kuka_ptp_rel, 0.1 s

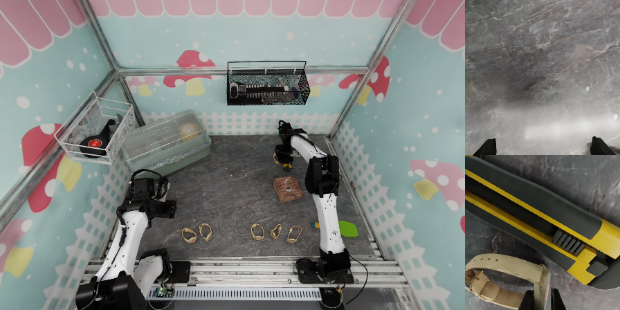R joints 9 145 128 -62 -1 88, 526 -215 33, 19 4 -98, -96 -20 -19, 10. L joints 10 55 36 -46 7 15, 220 325 100, 42 -4 -91, -9 -100 0, 71. Camera -122 47 861, 64 0 -77, 0 -100 0

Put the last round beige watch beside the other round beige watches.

R: PTP_REL {A1 0.29, A2 0.12, A3 2.53, A4 -2.50, A5 0.08, A6 0.28}
R: GRIP(0.5)
L: GRIP(71.6)
